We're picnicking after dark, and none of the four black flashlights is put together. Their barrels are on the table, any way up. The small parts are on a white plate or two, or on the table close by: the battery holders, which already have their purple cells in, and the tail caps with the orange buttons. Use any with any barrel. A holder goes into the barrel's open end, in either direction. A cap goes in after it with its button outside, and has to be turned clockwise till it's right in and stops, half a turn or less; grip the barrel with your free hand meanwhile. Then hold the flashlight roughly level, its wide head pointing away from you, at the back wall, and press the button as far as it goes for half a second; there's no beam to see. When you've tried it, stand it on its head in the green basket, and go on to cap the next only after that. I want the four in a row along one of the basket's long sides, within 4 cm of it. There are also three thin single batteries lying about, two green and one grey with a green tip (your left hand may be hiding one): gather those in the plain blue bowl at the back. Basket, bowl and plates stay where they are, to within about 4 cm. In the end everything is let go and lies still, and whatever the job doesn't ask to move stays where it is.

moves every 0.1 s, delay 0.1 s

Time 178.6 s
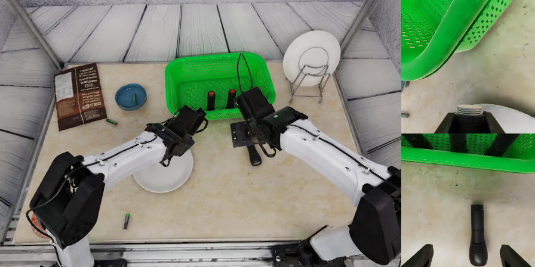C561 R539678345497591541599497516070 L481687354491580559556553436025

R522530468492495503500 L525491451483551539490
R511524482495496503500 L522493450483551539490
R502512492498496503500 L519497448482552539490
R500504496499497502500 L516501446481552539490
R499499498500498502500 L511505444480553539490
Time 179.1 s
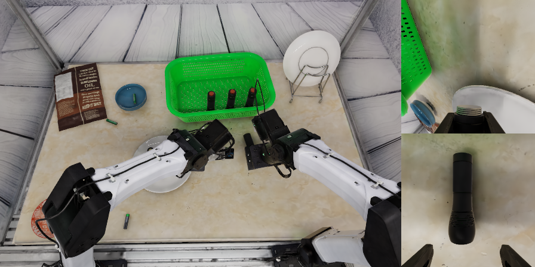C561 R545689336496594533598498518070 L493684336490586549480547414025

R500498498 L509506443479553538490
R500498497 L504505447479548534490
R500499497 L502505451480543530490
R500499496 L496502465485530522490
R501499496 L493500476489519515490
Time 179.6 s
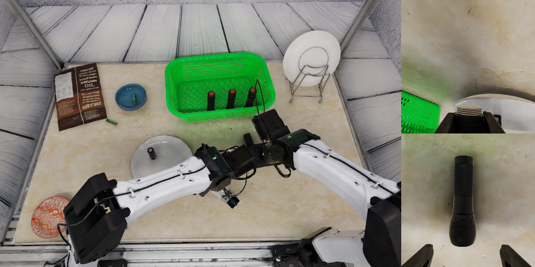C561 R545689336495594534598498518070 L498687320483590539427515434025

R501499496 L491498486493510510490
R501498497 L493497491496505506490
R500497498 L494497493497503505490
R501498498 L495497493498502504490
R501500498 L495497493498501503490
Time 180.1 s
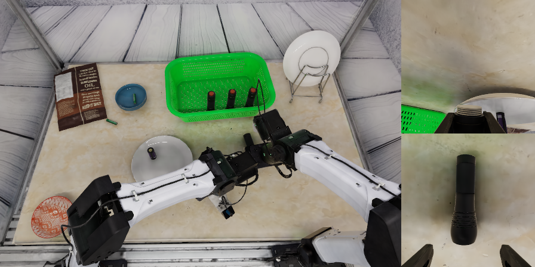C561 R545688335493594533598500520070 L497687317480591536418505443025

R501500498 L495497495498500503490
L497497496
L499498497
L500500498
hold
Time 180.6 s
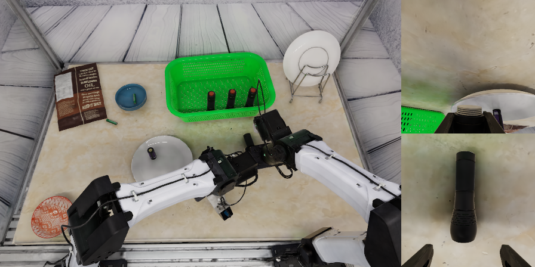C561 R545688335494594532598500520070 L496686316478591535418502443025

hold
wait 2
R498498509513501502500 L506511503502500497490
R496495516526502503500 L512521506503500495490
R494499514533502506500 L508531504502500496490
R487499515535502509500 L501536501500500499490
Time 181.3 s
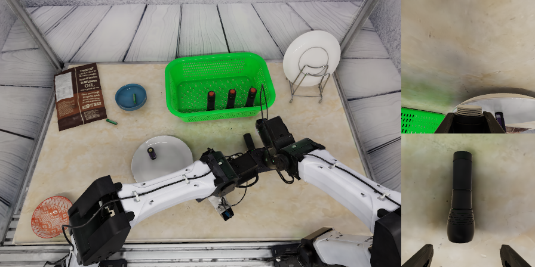C561 R546691334493589545598498520070 L498690316480591536418504444025

R485506521528502510500 L498529499500500501490
R485510528522502509500 L499521500
R489512528514502506500 L500512501
R494515521507502503500 L499509500501500500490
R497509515505502501492 L498506500
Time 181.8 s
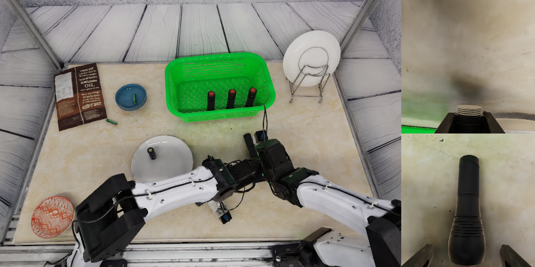C561 R544699336488579560598500520070 L497698315479591535417502444025

R499505510504501501492 L498505500
R500502507503501501487 L498504500500500500520
R501501506502501500491 L498504500500500500520
R500501505502501500495 L498504500500500500517
R500501504 L498504500
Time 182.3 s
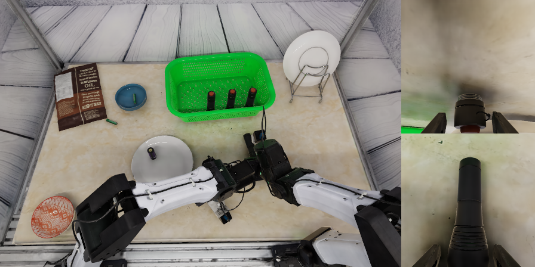C561 R543700338488578561598500520054 L497698315479591535417502444043

R500501505 L498503500
R500501505 L499502500
R500502504501501500491
R501501503501501500491
R501500502
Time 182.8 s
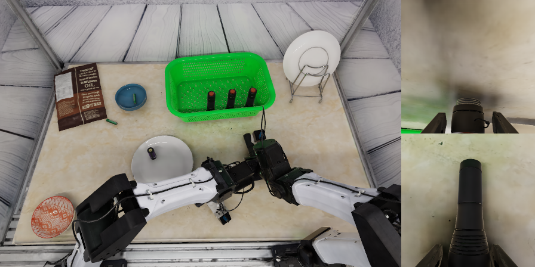C561 R543701338487578561598500519048 L496699315479591535417502444043

hold
hold
hold
R501501498499500499460 L497498498499499502500
R501501499499500499460 L495496497
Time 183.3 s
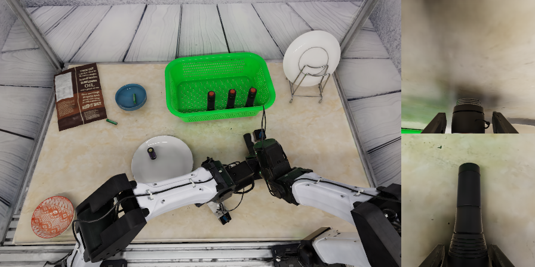C561 R543700339488577562598500519041 L496699315479591535417502444043

R501501499499500500465 L492482493498500505500
R500501499499500500465 L490469490497500506500
R503496494496500498465 L497456493500495499500
R506492488493500496490 L505448498505490490500
R499470491494499498490 L501450502509477479500
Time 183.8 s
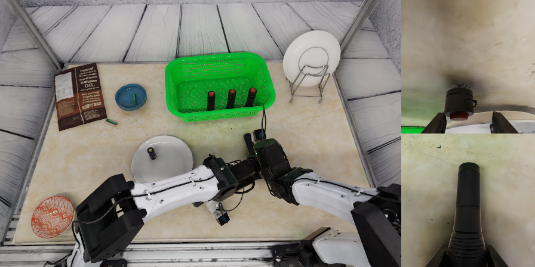C561 R543700339488578562598500519037 L494694314474591532418498442043

R491449496497497502490 L497455505512466470500
R468432506501494510490 L490466507511456465500
R448426512503491517490 L486477510509449463500
R436429511501489521490 L489486514506445461524
R433432509499489522490 L493490516505444459524
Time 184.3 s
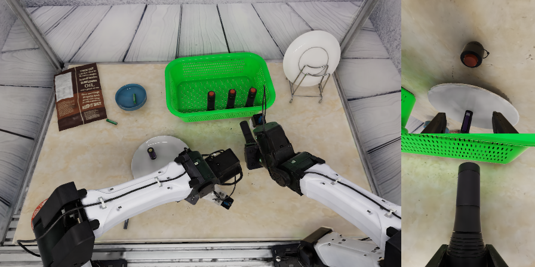C561 R533677342478575562597509525037 L489683315489593535461528412055

R434434510499489521490 L498492517504444457513
R433433510499489520490 L501492518503444456500
R438444507499488515490 L505491521502444455500
R443454504498487510490 L508491523501445454500
R460472498498489506490 L511489527500446453500
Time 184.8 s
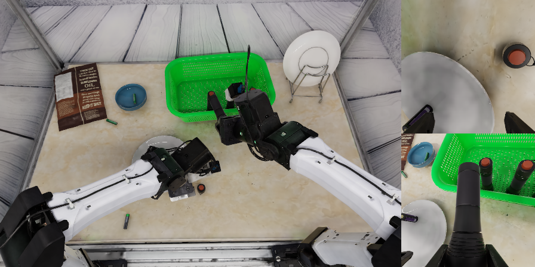C561 R512657349458569559590526535037 L483686319504594534531531410067

R474484495498492504490 L513487529500447451500
R486490493499495503490 L516482532499448449500
R489488495500496503490 L518477535499450447500
R489486497501496504490 L521469538499453444500
R489484498502497504490 L523462541500455442500
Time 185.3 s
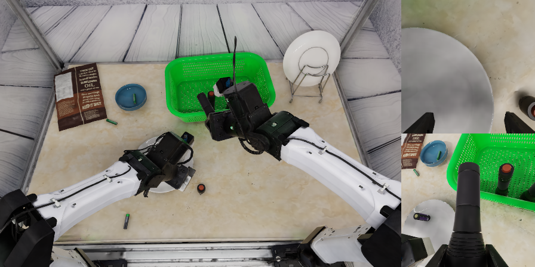C561 R507655348455571554588527538037 L482689327526589538587495451067

R488484498502497504490 L524452542501459439500
R488483499503497504490 L525443543502463437500
R490485499502497504490 L524428542503469433500
R494491499501498503490 L524416540504474431500
R497496500 L522400533507482429500
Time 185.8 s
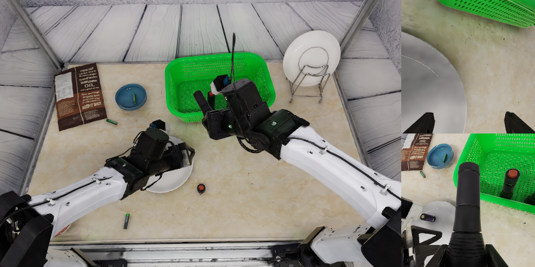C561 R505652348451569554586529541037 L486680340555563555573432504067

R499498500 L521388526510488429500
R499498500 L520393519512494439500
R500498501 L519400515513499449500
R500498501 L515423510512501465500
R500498501 L511446508510502477500
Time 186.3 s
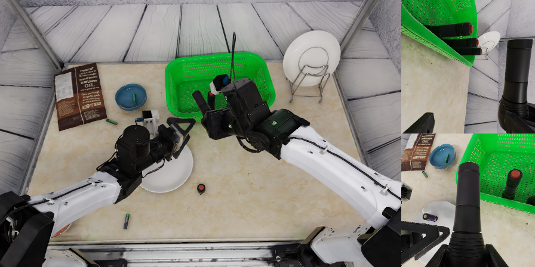C561 R504652348451569553586530542037 L492655347573518565517402508067

L507462506508501486500
R500498501 L505468505508501491500
L504468504508501493500
L504469504509501494500
L504470504509501494500
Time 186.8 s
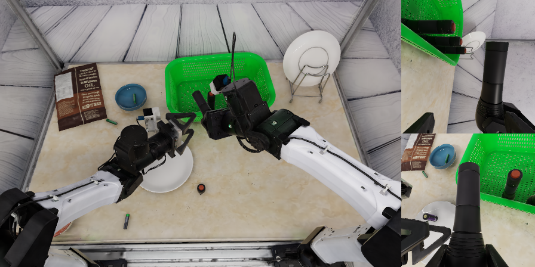C561 R504652348451569553586530542037 L493653347575514565511401509067

L503471504509501494500
L503474503508500495500
L501483502505500496500
L500491501503500498500
L499496500
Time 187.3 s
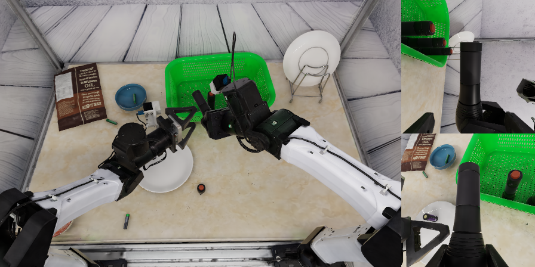C561 R504651348451569553586530542037 L494647348576506565506400502067

hold
hold
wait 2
L507501508
L514501515501501501500
L521504522501502501500
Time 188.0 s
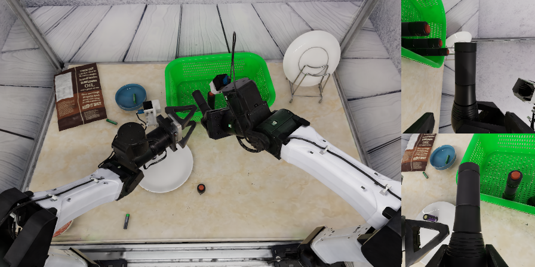C561 R504651348450569553586530542037 L495645350576503565504400500067

L523509525500502502500
L519510517500502502490
L514508508500502502490
L508506501500502502483
L506506499500502502488
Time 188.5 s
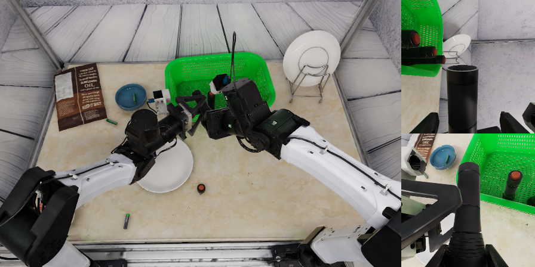C561 R504651348450569553586530542037 L500646358576503565504400500055

L505507499500501502494
L505508499
L505508499
L504508499
L503507500500501502488
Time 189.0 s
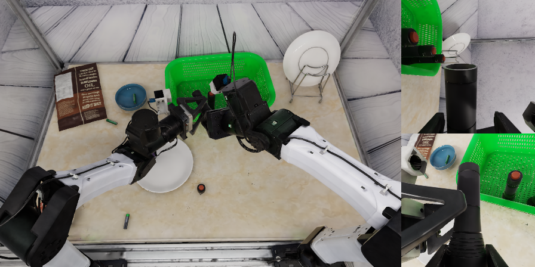C561 R504651348450569553586530542037 L501646357577504564505400500047

L501504500500500501488
L501502500500500501494
hold
hold
hold
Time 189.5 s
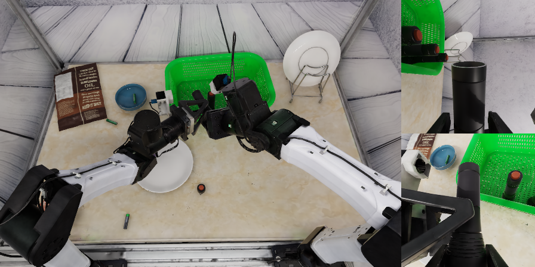C561 R504651348450569553586530542037 L502647357577504564506400500035

L499500501500500500465
L500499500500500500465
L500500500500500500474
L500500500500500500474
L500500500500500500474
R500500500500500500515 L500499500
R500500500500500500515
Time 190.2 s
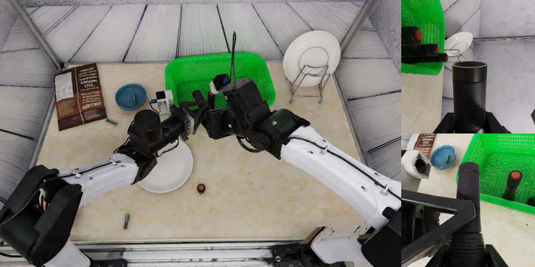C561 R504651348450568553586530542037 L502647357577505564506400500027

R500500500500500500514
R500502499
R500502499
R501502499
R506501492498500498500
R512500486496500497500
R516491481497500497500 L496492504503499500490
R520485478497500498500 L491484507506498500490
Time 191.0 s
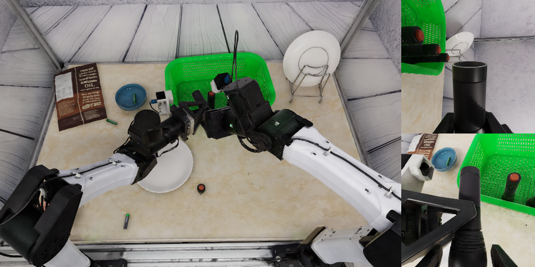C561 R505648347450567554586530542050 L502648357577505564507400500027

R513489483500496493500 L478463516515494500490
R506496489503492488500 L466446522523491501490
R495510494506482474500 L452427524532487503490
R488523495509473461500 L446412520538486504490
R482534499511466451500 L445400508545486508490
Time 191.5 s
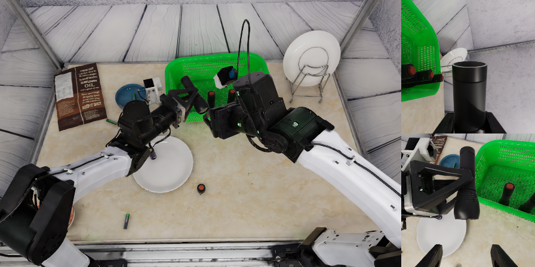C561 R506639344449566556583520552050 L493639366571498570512402485027

R483543500511462446500 L446395498548485512490
R485549502511459443494 L453396482551485518490
R485550504511457443494 L461399470553485523490
R484552505510455443500 L477403454555487526490
R483555505509453444500 L489407443555489527490
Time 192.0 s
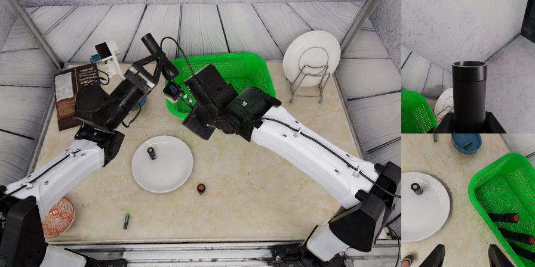C561 R491648349467580549541465584045 L474603365561467572538433437027

R482557504507452445500 L501414433554491525490
R481559503506450445500 L507419428553493522490
R478559500506449446500 L511425424551495518490
R477558497506447447500 L513430421549496515490
R475555491506446449500 L509439425544496510490
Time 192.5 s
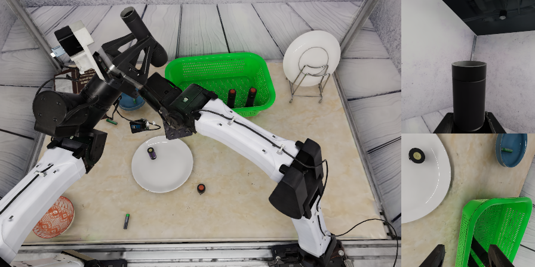C561 R475662354485586549465449579045 L477574340570446547552494415027

R473550488506445450500 L505446430539496507490
R472542482508444452500 L501463449528497504490
R471536477509444454500 L499477467518497502490
R481536475507453458500 L498490484509498501490
R489536478505461463500 L498496493503498501490
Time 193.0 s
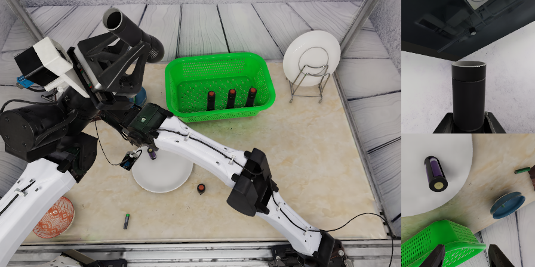C561 R455670349486583555410466528045 L479560322572436526553527420027

R504538485502475469500 L498497496
R514537492499486475500 L497497497
R517533496498493480500 L497497497
R517531496497496483500 L497497497
R516530496497498484500 L497497497
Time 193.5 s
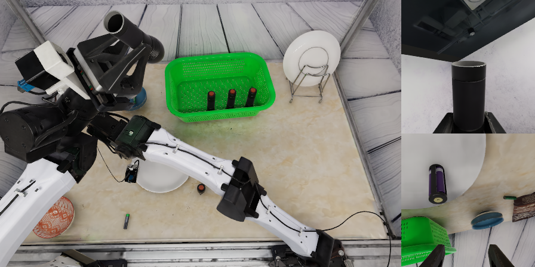C561 R452673346487582556403479508045 L479560322573436526554529421027

R516529496497499485500 L498497498
R516529496497499486500
R518530494496499485500 L499501502
R516528495496499487500 L500501503
R511518496498499491500 L499501502
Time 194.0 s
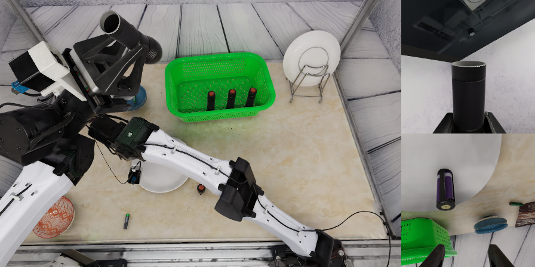C561 R454677346492583555401486507045 L478559321573437526554529421027

R507509497499500495500 L499500502
R503503499
R499496500
R498496500
R498497500
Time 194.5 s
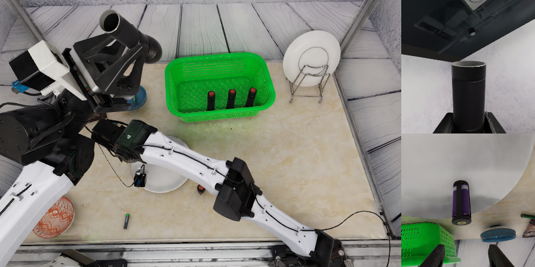C561 R457680346498585553401493507045 L478559321572436527554528421027

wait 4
R499510498499500499500
R500520496498500497500
R501530495497499495500
R502535495497499494500
R500529497497500495500
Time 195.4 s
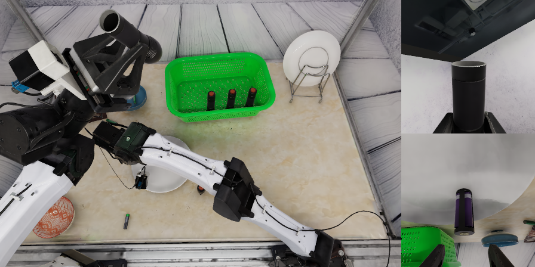C561 R458686344501586551400497507045 L478559321572436527554528421027

R499523499498500497500
R499513500499500499495
R500504499499500500495
hold
R498497500
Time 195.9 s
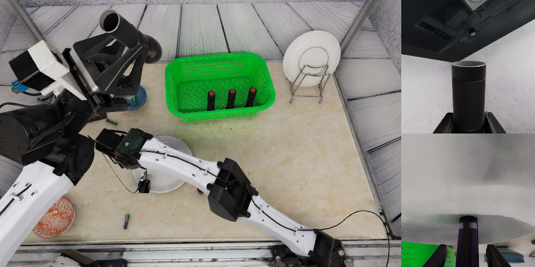C561 R458692344505587550400502507040 L478559321572436527554528421027

R498497500
R498497500
R498497500500500501494
R498497500500500501494
R499497500
hold
R501502499
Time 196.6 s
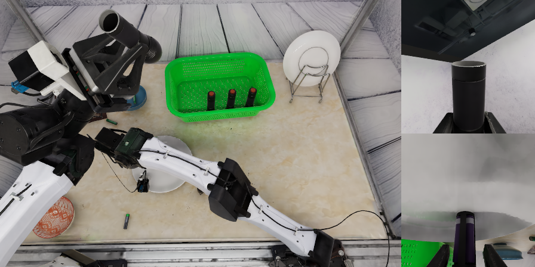C561 R457691344503586550400500507035 L478559321572436526554529421027

R501502499
R501502499499500499495
R501501499499500499495
hold
R501503499
R502507499
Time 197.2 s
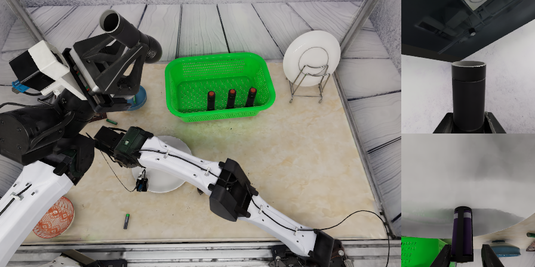C561 R457690344502586551400499507030 L478559321572436527554528421027

R502507499
R501504500500500499470
R501502500500500500470
R501501500500500500480
R501501500500500500480
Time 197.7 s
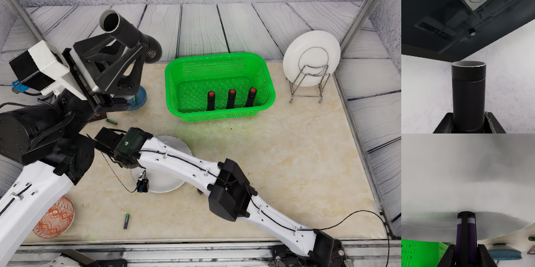C561 R457691344503586550400500507021 L478559321572436527554528421027

R501501500500500500480
R500491500500500502490
R499481500501500504490
R498459501503500508490 L496489495503499500490
R497439502505500512490 L492478490506498500490
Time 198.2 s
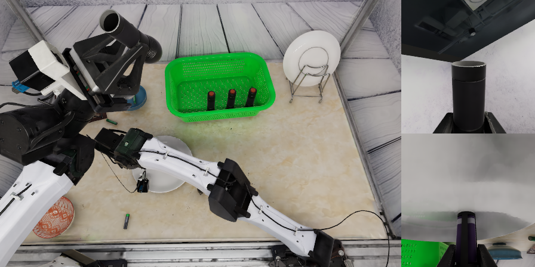C561 R457691344503586550400500507021 L478559321572436526554529421027

R496428503506501515490 L483456477511495501490
R497422504507501517490 L476441467515493502490
R499412506507502520490 L472443466515488508490
R501406507507504523490 L471450467514485513490
R504395508508505528490 L479487496502485519490
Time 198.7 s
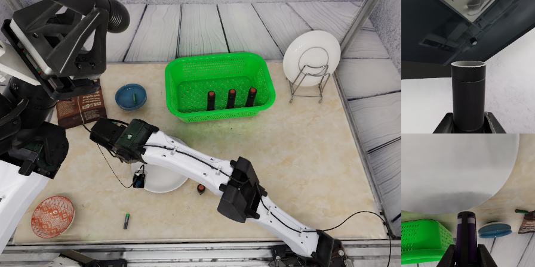C561 R456672343492584554401486506021 L468536311570432521562544435027

R507385507509505531490 L489522526491486523490
R514378505509505533490 L501559557479491522490
R517377503509505535490 L507579574472494520490
R520382498508504535490 L509591574470498517490
R522387493507502534490 L509593567472500515490
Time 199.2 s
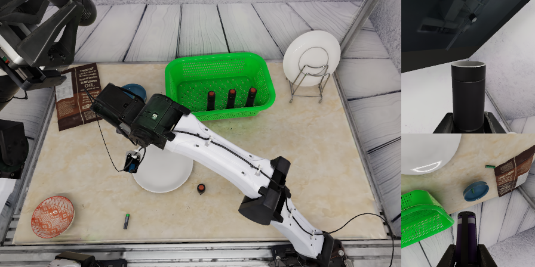C561 R461636343469574560411456508021 L464549324579453540560548436027

R526392487506500533490 L509592554475502512490
R529394482506499533490 L510589544477504511490
R534396475505497533490 L511588534479505510490
R538397469504496533490 L512588528480506509490
R542411461500493530490 L516590520481507508490
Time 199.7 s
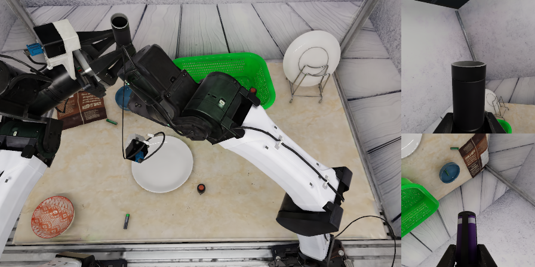C561 R470608335449561561426433505021 L468580342585477548553532422027

R546425454496491526490 L520590515481509508490
R547466457489490515490 L525589506483511507490
R546499461483490505490 L529587498484513507490
R543537480478496494490 L534584488486514507490
R538556495476501488490 L536579482489516506490
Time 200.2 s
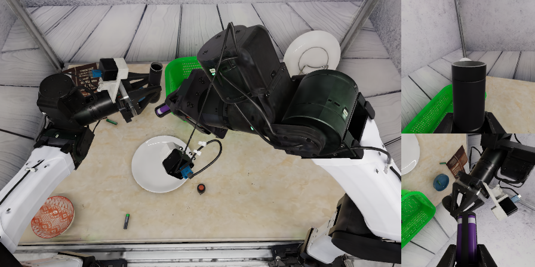C561 R490597319436561546435425510021 L476621349590501543542508410027

R539564509476507485490 L541573473492518506490
R542562515477510485490 L544569468493519505490
R548551517480513487490 L548561459496521504490
R549545516482515488490 L551554454499522503490
R537534512486511491490 L545540456502520501490
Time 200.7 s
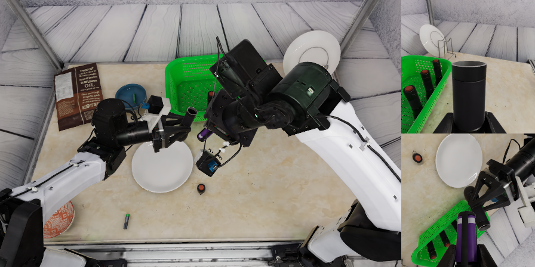C561 R508626327463588529422453543021 L494651337597515521522493403027

R524527509489508494490 L538529460504518500490
R508519507492504497490 L522513473506513499490
R499516506494502498490 L511504483506509498490
R496508504497501500490 L503499489506506498490
R498501502 L501499491505505498490
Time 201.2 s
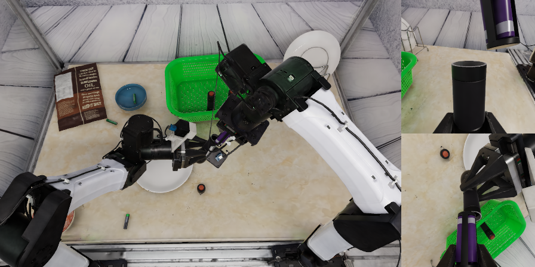C561 R514637330474595519422468553021 L504658328598516508509494401027

R499495501500501503490 L500501491504504498490
R500493501501501504490 L500501492503504499490
R500493501501501504490 L500501492503504499490
R500493501501501503490 L500501493502504499490
R500493501501501503490 L500501494501503499490
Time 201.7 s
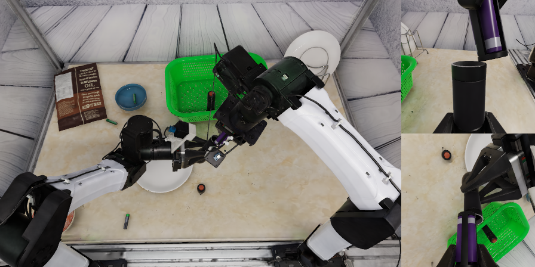C561 R513638330474595518422468553021 L504658328599515507508496400027

R500494501502501503490 L500501496
R500494501502500502490
R499494501
R500494500
R500495500
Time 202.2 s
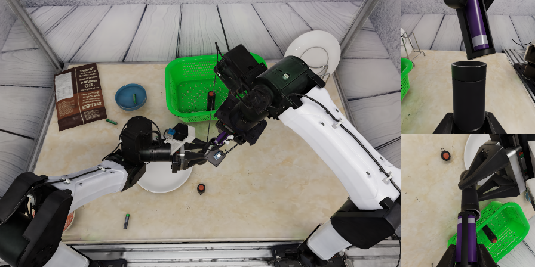C561 R514638330473595518422468554021 L504658326599514505505497400027

R500495500
R499496501
hold
hold
hold
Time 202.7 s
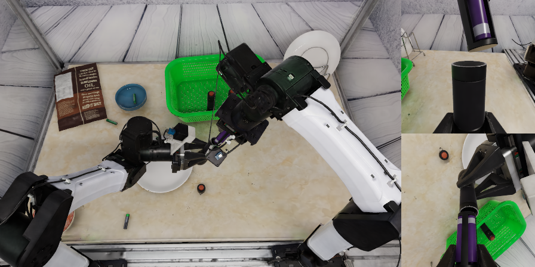C561 R514636330472594520423466553021 L504658326599514505505497400027

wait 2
R499502500
R500502500
R500502500
R500502501
R500502500
R500502500
R499506502498500499490
R498510503497500498490
R497513507498501497490
R496515510499501497490
R501512511504503495490
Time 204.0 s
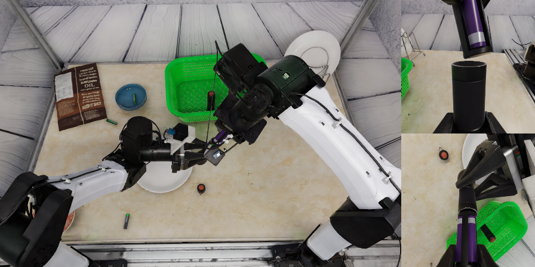C561 R512638331473594519422467554021 L504658326599514505505497400027

R506509512508505493490
R507507507512507490490
R505502504516509489490
R502499500518509489490 L500496498
R500498498517510490490 L500496498
